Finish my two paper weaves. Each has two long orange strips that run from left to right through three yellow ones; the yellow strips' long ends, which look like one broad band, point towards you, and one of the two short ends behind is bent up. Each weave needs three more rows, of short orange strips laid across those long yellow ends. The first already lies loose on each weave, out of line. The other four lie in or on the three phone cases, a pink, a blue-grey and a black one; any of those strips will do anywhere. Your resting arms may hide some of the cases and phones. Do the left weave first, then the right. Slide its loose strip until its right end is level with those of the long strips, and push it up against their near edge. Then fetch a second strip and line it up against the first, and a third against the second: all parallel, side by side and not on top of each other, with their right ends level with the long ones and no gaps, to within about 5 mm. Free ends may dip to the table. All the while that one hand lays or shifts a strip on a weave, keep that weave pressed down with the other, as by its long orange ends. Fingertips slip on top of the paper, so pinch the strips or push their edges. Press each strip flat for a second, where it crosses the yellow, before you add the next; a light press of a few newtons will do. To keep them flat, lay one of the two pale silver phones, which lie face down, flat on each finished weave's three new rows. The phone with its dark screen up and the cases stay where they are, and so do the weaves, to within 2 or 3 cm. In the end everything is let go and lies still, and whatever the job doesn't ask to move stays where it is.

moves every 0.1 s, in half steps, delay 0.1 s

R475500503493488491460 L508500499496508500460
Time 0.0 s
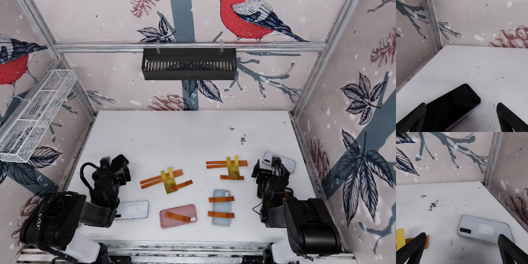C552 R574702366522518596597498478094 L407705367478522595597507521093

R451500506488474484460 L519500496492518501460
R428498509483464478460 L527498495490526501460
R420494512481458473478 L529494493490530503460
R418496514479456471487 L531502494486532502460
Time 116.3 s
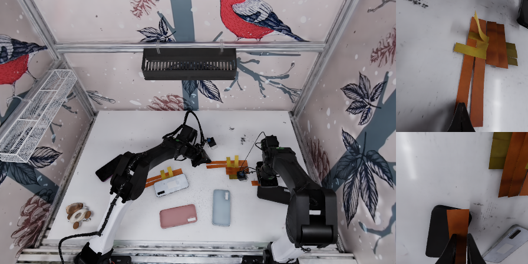C552 R564715350501600510497490599016 L513727381572569501518482403000

R427512550494500501500 L491520493493498505500
R432512544496502501500 L491520493493498505500
R452508532 L491520493493498505500
R464512528496506501500 L491520493493498505500
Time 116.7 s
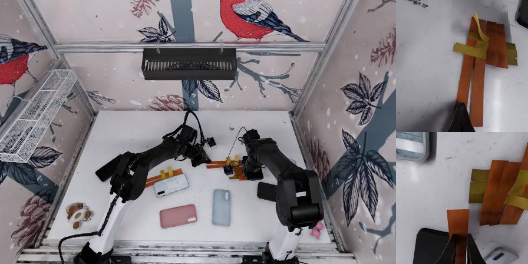C552 R552718357500600505493495600016 L513727381572569501518482403000

R471514523496508500500 L491520493493498505500
R473518525494506499500 L491520493493498505500
R472518519496506500500 L491520493493498505500
R478512515 L491520493493498505500
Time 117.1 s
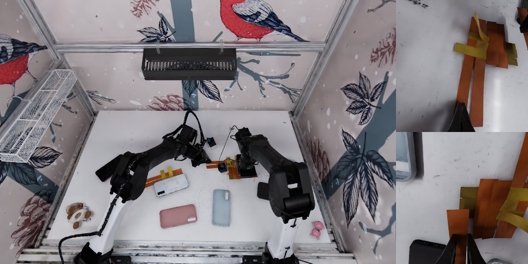C552 R547721360501600502494498600016 L513727381572569501518482403000

R482508514498506500500 L491520493493498505500
R484506514 L491520493493498505500
R484508516 L491520493493498505500
R486510512498504500500 L491520493493498505500
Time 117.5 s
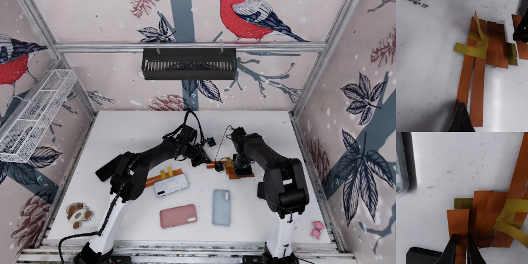C552 R545723362501600500495500600016 L513727381572569501518482403000

R486508512 L491518493493498505500
R490504513 L491520493493498505500
R493500507 L491520493493498505500
R495498505 L491520493493498505500
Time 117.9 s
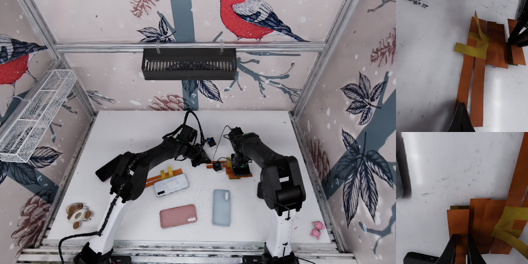C552 R543724363501600499495502600016 L513727381572569501518482403000

R497498506 L491520493493498505500
R497498508 L491520493493498505500
R497498508 L491520493493498505500
R497500506 L491520493493498505500
L491520493493498505500
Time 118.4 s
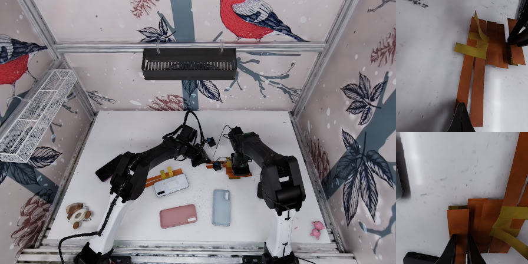C552 R543724363501600499496501600016 L513727381572569501518482403000

L491520493493498505500
L491520493493498505500
L491520493493498505500
L491520493493498505500
L491520493493498505500
R498504502 L491520493493498505500
R496508501498500500500 L491520493493498505500
R494512501 L491520493493498505500
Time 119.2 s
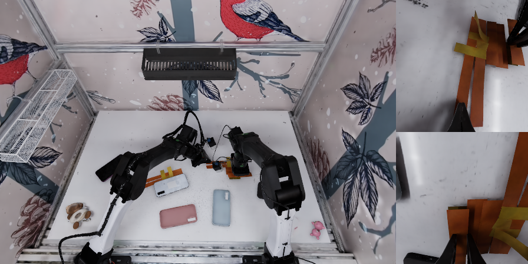C552 R543724363501600499496501600016 L513727381572569501518482403000

R492514503496498500500 L491520493493498505500
R494508503 L491518493493498505500
R498502504 L491520493493498505500
R500498502 L491520493493498505500
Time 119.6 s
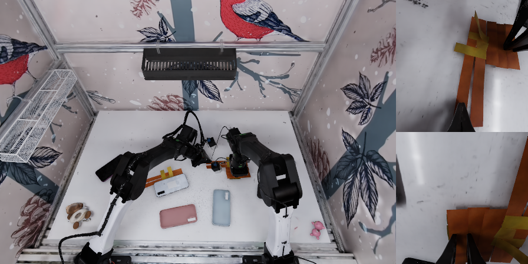C552 R542727363502600497496504600016 L513727381572569501518482403000

R500496502 L491518493493498505500
R500496502 L491520493493498505500
L491520493493498505500
L491520493493498505500
L491520493493498505500
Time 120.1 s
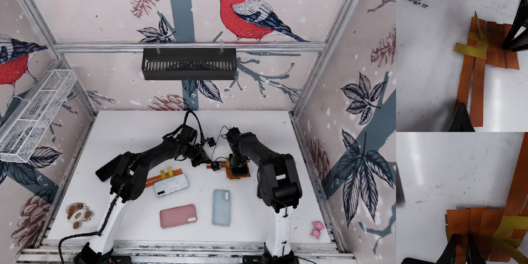C552 R541726364502600497496503600016 L513727381572569501518482403000

L491520493493498505500
L491520493493498505500
L491520493493498505500
L491520493493498505500
L491520493493498505500
R500500500500500500514 L491520493493498505500
R500500500500500500508 L491520493493498505500
L491520493493498505500
L491520493493498505500
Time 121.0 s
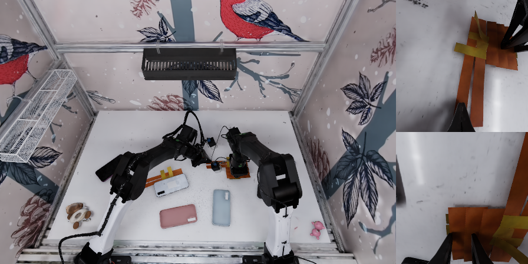C552 R542726364502600497496503600026 L513727381572569501518482403000

L491518493493498505500
L491520493493498505500
L491520493493498505500
L491520493493498505500
L491520493493498505500
L491518493493498505500
L491520493493498505500
L491518493493498505500
L491520493493498505500
L491520493493498505500
L491518493493498505500
R500500500500500500476 L491520493493498505500
R500500500500500500476 L491520493493498505500
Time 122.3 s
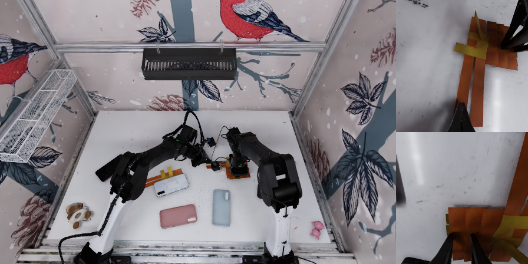C552 R542726364502600497496503600016 L513727381572569501518482403000

R500504498498500500492 L491520493493498505500
R500510498 L491518493493498505500
R500514496496500500500 L491520493493498505500
R501520494494500499500 L491520493493498505500
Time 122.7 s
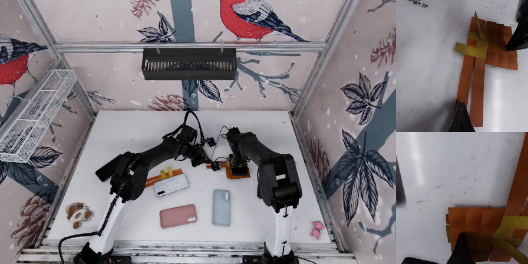C552 R542726363502600496496504600000 L513727381572569501518482403000

R501522494494500499500 L491520493493498505500
R501518494494500499500 L491520493493498505500
R501516494 L491520493493498505500
R501516494 L491520493493498505500
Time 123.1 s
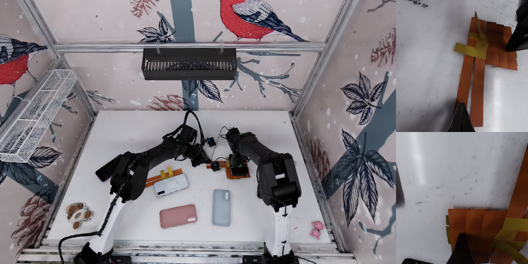C552 R542727363502600495496505600000 L513727381572569501518482403000

R501516494 L491520493493498505500
R501516494 L491520493493498505500
R501516494 L491520493493498505500
R501516494 L491520493493498505500
R501516494 L491520493493498505500
R501516494 L491520493493498505500
R501516494 L491520493493498505500
R501516494 L491520493493498505500
R501516494 L491520493493498505500
R501516494 L491520493493498505500
R501516494 L491520493493498505500
R501516494 L491520493493498505500
R499516494 L491520493493498505500
R499516494 L491520493493498505500
R501516494 L491520493493498505500
R501516494 L491520493493498505500
R501516494 L491520493493498505500
R501516494 L491520493493498505500
R500498500502500500500 L491520493493498505500
R497480506506500501500 L491520493493498505500
R498460504512500503500 L500498500500500500500
R500442502516500504500 L509478509507502493500
R518408504516510504500 L518458516512504485500
R535378508514518504500 L527436524519506480500
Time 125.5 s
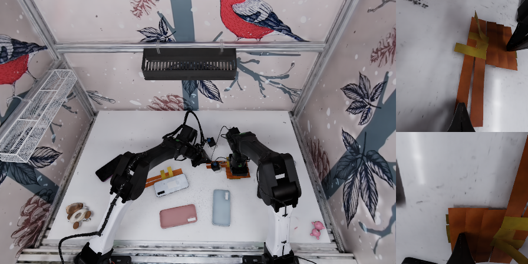C552 R542726363502600496496504600000 L513727381572569501518482403000

R561388515510522503500 L529420524521506478500
R580412524508526501500 L529404526523506477500
R583442514504524500500 L529392526525504475500
R579460512502520500500 L527374525525504477500
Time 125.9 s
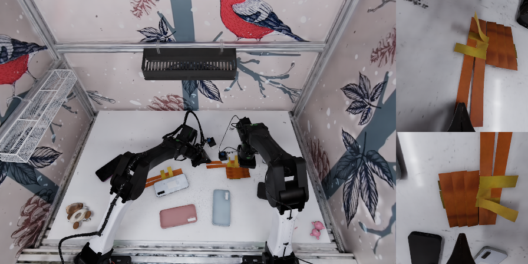C552 R549715367501600500505500600000 L513727381572569501518482403000

R578470520502518500500 L525356525525506477500
R553476515502510500500 L526358521523506475500
R529484508 L530360520522508472500
R504486497 L534360520524510469500
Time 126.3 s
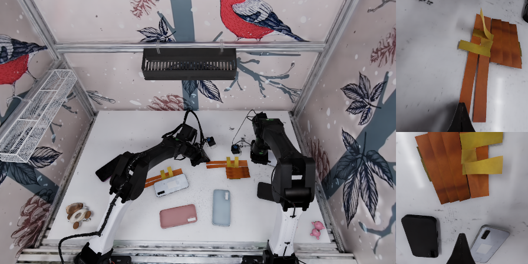C552 R563712370501600500518500598000 L511727383569572504521484404000

R496484498 L538358519524510469500
R496484501 L540358517524512469500
R496484501 L540358517524512469500
R517484510504504500500 L536350515522512468500
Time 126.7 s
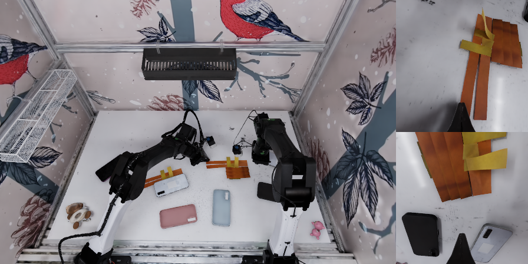C552 R563712370501600499518501598000 L511725383570572505521485403000

R548486520504510500500 L515364508518510472500
R573490527502518500500 L490394499511510477500
R585500527500520500500 L473432493504508484500
R588508521496520501500 L459464487497508490500
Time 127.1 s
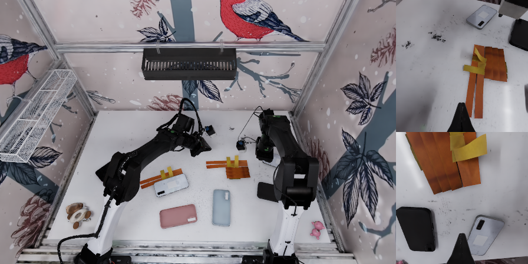C552 R569709374501600501522498597000 L511707387576564511519494402000

R584508520496518501500 L456480480495510491500
R578502522496518501500 L461482477493510491500
R578502520498518502500 L461476475495512491500
R571502515496516501500 L467472476497512490500
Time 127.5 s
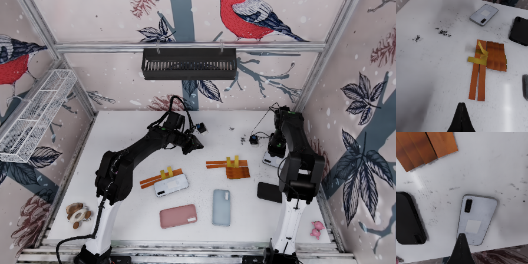C552 R583710379501600501533499595000 L502706388575565511521493402000

R561504510496514501500 L471472476497512490500
R551504508496512501500 L479476475497510490500
R534504500496508501500 L491480477497510490500
R519504496496506501500 L491484475495510489500
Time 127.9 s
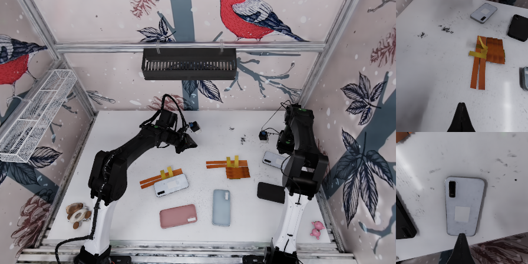C552 R593710382501600500539499592000 L496704388575565512520494402000

R507504493 L491482477497510490500
R505502495 L487482478495510489500
R504504497 L488480480497510490500
R506504499 L490478481497510488500
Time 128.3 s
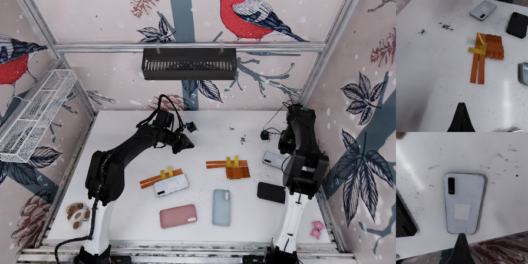C552 R594710381501600499540501592000 L492703388575565511520494402000

R506504499 L493480479497510488500
R504502499 L495480477496510487500
L497480477495508489500
L503482478495508489500
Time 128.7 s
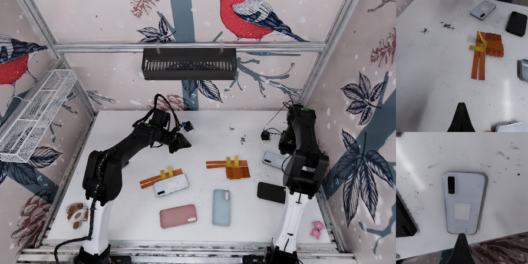C552 R594711381501600498541501591000 L489703388576565511519494402000

L507484477495508489500
L511484479495508489500
L511486479495508489500
L511486479496508487500
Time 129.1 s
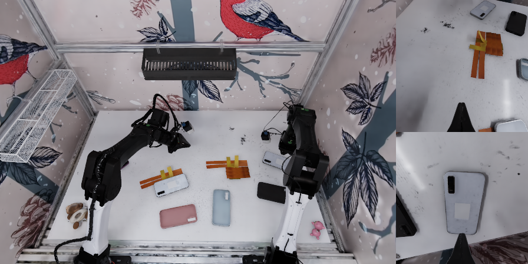C552 R594711381501600498541501591000 L488702388575565511519494402000

L510484481496508487500
L510486485497508490500
L509486491499506492500
L507490495501504494500
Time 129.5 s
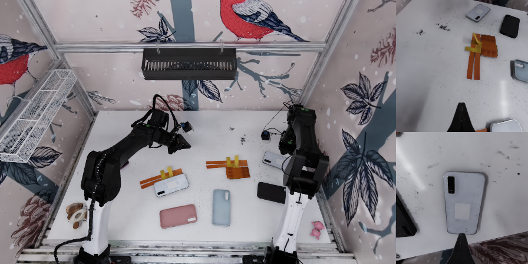C552 R594711381500600498541501591000 L489702386578562508517491402000

L504494499
hold
hold
hold
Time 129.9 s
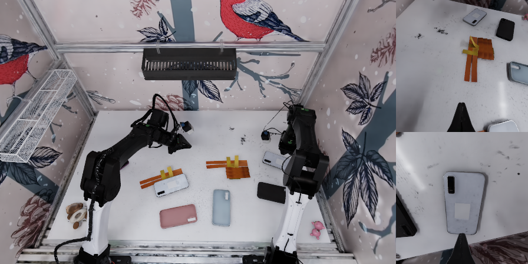C552 R594711381500600498541501591000 L490700385579560506515491402000

L500504502
L500504502
hold
hold
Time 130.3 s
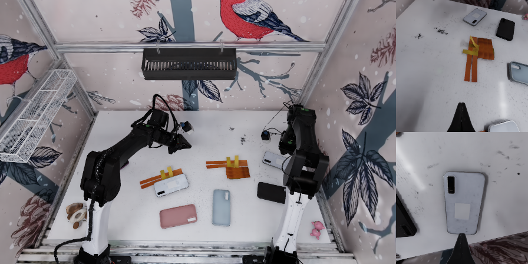C552 R594711381500600498541501591000 L490700385579560506515491402000

hold
R498510502502500500540
R496520503504500499540
R496530503504502499540
R493530507508502499540
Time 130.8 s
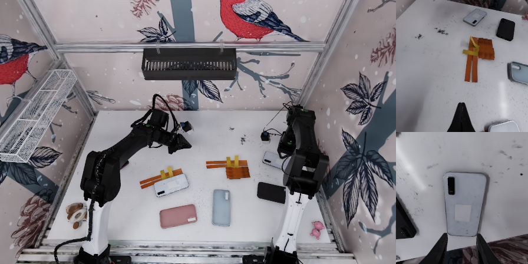C552 R594713380500600497541503591042 L490700385580560507515491401000

R494522513512502497540
R494516517515502496528
R496510520517502496512
R495506522519502494500
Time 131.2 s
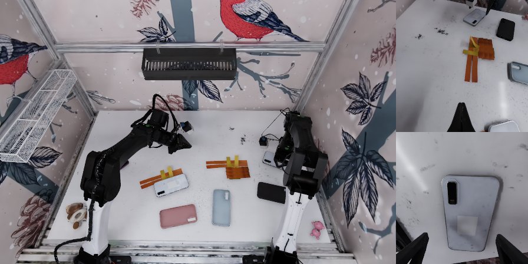C552 R594721379499600496543504590090 L490700385580560507515491401000

R494508519515500496500
R494510517510500497500
R496508518508498497500
R495512511504498499500
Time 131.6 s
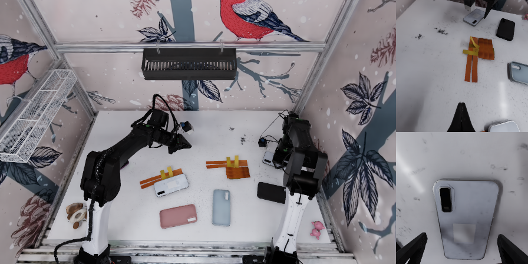C552 R594724381500600499544500590092 L490700385580560507515491401000

R495512507
R494518503
R494524503498498500500
R494530503
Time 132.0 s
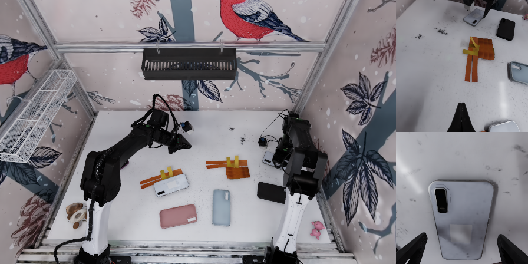C552 R594724382501600501544499590092 L490700385579560507515491401000

R494536501494498501500
R494534501
R494526501
R493514505
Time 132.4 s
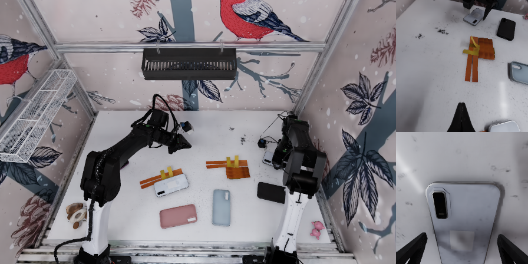C552 R594727381500600498544502590092 L490700385579560507515491402000

R495508505
R495508505
R495508505
R495508505
R495508505
R500506504
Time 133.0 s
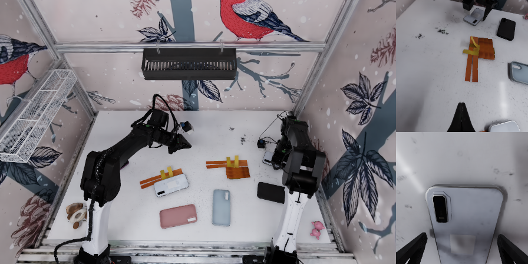C552 R593728381500600498544502590092 L490700385579561507515491402000

R502504502
hold
hold
hold
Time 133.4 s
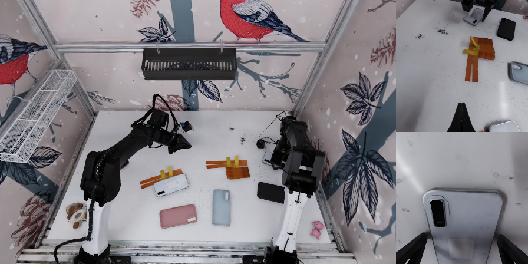C552 R593728382500600498543502590092 L490700385579561507515491402000

hold
hold
R500500498500500500468
R500500498500500500468
R500500498500500500482
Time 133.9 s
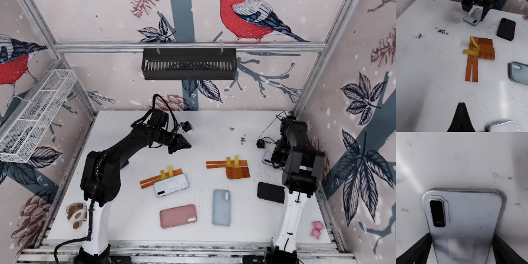C552 R593728382500600498543501590075 L490700385579561507515491402000

R500500498500500500489
R500500498500500500489
R500500498500500500489
R498478500504500499490
R498456502508500497490
R475442493508494499490
R449428486508486499490
R435418484508482499490
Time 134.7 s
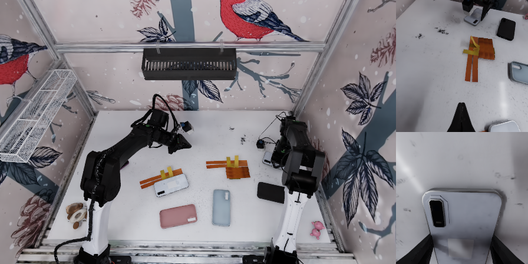C552 R592728381500600498543502590072 L490700385579561507515492402000

R422418480508478499490
R419428470506478499490
R426442461502480500490
R427452457502480500490
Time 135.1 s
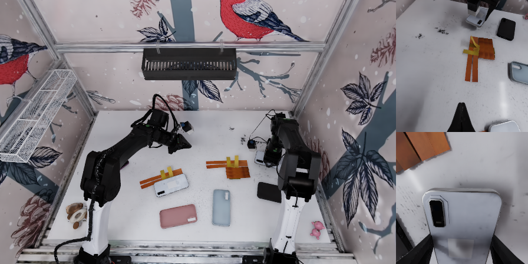C552 R579721378500600500533500595072 L490700385579561507515492402000

R427460457502480500490
R431464457504480500490
R428466463506480499490
R426470465508480499490
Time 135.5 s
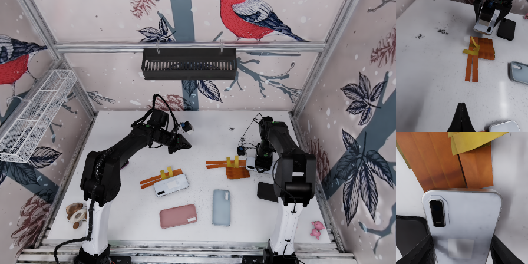C552 R567719370500600496522504597072 L490700385579561507515492402000

R429472467510482499490
R427478475510482499490
R430482483510484501490
R433486490510486501490
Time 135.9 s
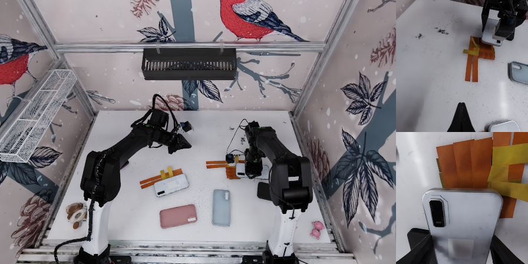C552 R556719364501600495511505599072 L490700385579561507515492402000

R454484494508492501490
R463486504508494501490
R468488512508494501490
R470492516508494501490
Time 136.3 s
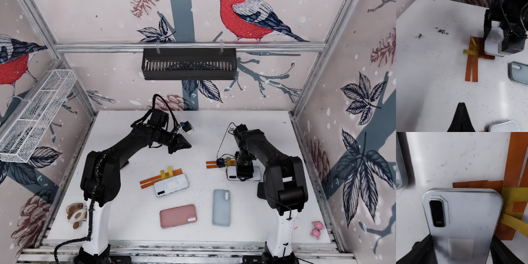C552 R547721363501600496502504600072 L490700385579561507515492402000

R470494516506494501490
R474498517504496500490
R478500517504496500490
R479498520
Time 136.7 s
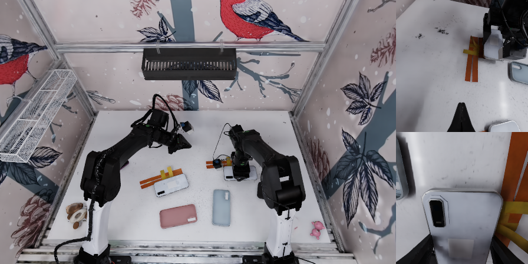C552 R543722363501600497499503600072 L490700385579561507515492402000

R480496518506496501490
R479494520506496501490
R482494518
R488492517
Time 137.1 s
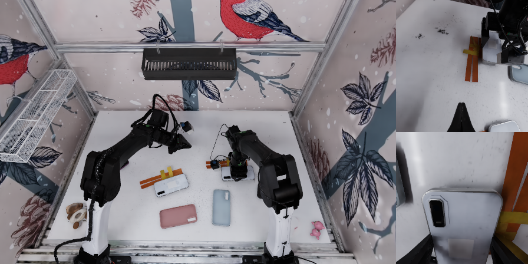C552 R541723364501600497497503600072 L490700385579561507515492402000

R490490515
R494488513
R494488513
R494488513
R494488513
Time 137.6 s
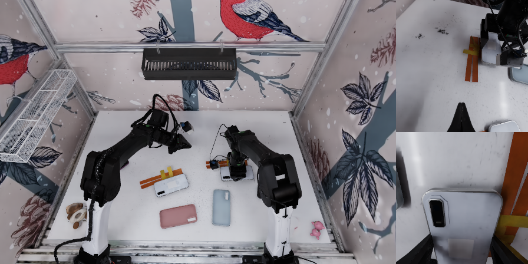C552 R540724364501600497496503600072 L490700385579561507515492402000

R495490511
R497494506
hold
hold
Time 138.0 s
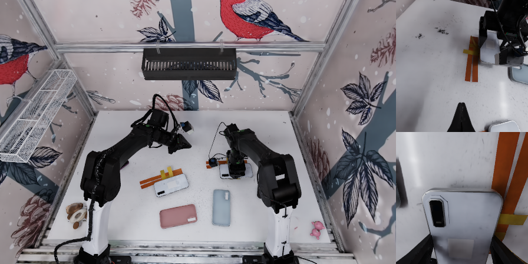C552 R539722366500600500496500600072 L490700385579561507515492402000

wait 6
R502506498
R502512498
R502516498
R500518498
R500522498
R502522498
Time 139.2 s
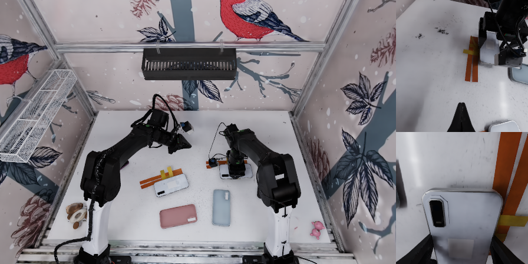C552 R539723366500600499496501600072 L490700385579561507515492402000

R502524496
R503520494
R503516494
R503514494
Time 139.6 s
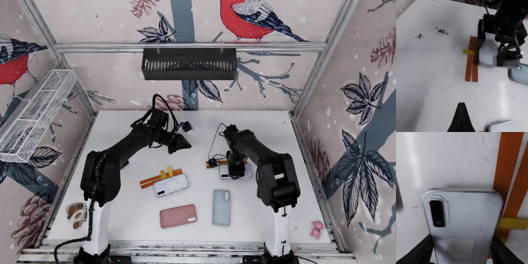C552 R538724366500600499496501600072 L490700385579561507515492402000

R503514494
R503514494
R502510496
R500504500
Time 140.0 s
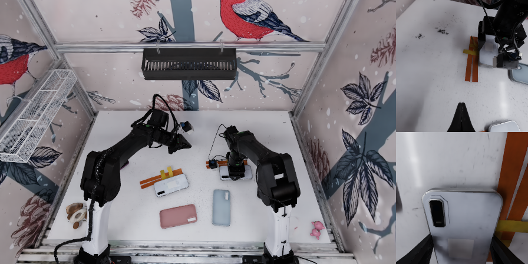C552 R539725366500600499496501600072 L490700385579561507515492402000

hold
hold
hold
hold
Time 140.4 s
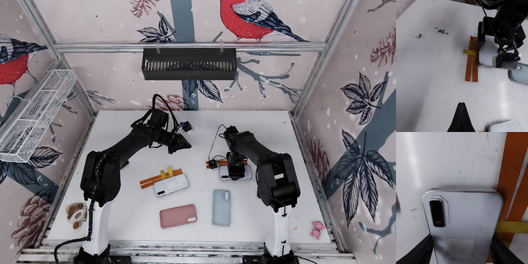C552 R539726366500600499496501600072 L490700385579561507515492402000

R500500498498500500514 L500500500500500500540
R500500500500500500511 L500500500500500500540
R500476500506500503508 L500500500500500500540
R500452502514500504500 L500500500500500500540
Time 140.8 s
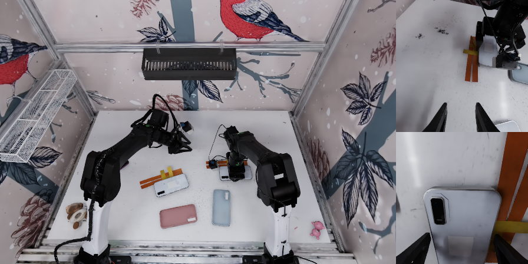C552 R539726366500600499496501600083 L490700385579561507515492402041

R505424495512500503500 L500500500500500500540
R509398493512500503500 L500500500500500500530
R513390492510500503500 L500500500500500500513
R511412493506500503500 L500500500500500500505
